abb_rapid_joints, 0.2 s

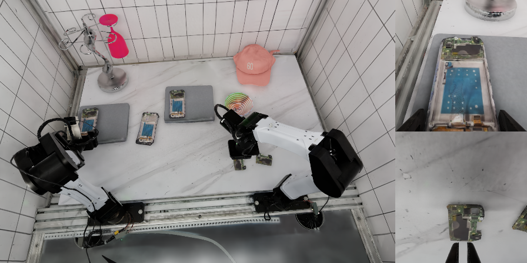R joints 38 81 48 -56 1 38, 172 -172 56, 1 -1 -100, 0 -100 1, 7. L joints 38 98 25 36 31 20, 337 456 40, 86 1 -51, 2 -100 2, 73. Camera -161 7 901, 47 -2 -88, -8 -100 -1
T_ROB_R: MoveAbsJ [37.8,80.9,47.6,-56.1,0.9,37.6], vmax, fine, tool0;
T_ROB_R: g_MoveTo 7.4;
T_ROB_L: MoveAbsJ [38.1,97.5,25.0,36.0,30.6,19.6], vmax, fine, tool0;
T_ROB_L: g_MoveTo 72.9;

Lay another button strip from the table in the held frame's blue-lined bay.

T_ROB_R: MoveAbsJ [37.1,82.0,46.4,-53.8,1.4,36.0], vmax, fine, tool0;
T_ROB_R: g_MoveTo 6.7;
T_ROB_L: MoveAbsJ [38.0,101.0,25.0,40.6,33.1,20.3], vmax, fine, tool0;
T_ROB_L: g_MoveTo 31.7;
